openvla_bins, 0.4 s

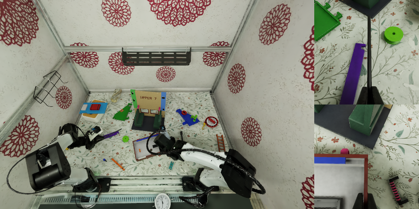R 48 231 838, -12 0 99, 96 -26 11, 4. L -362 222 865, 61 7 79, 54 69 -48, 5. Camera 879, 0 -64 -77

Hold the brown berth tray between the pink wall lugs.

128 128 128 128 128 128 0 139 89 146 138 147 157 0
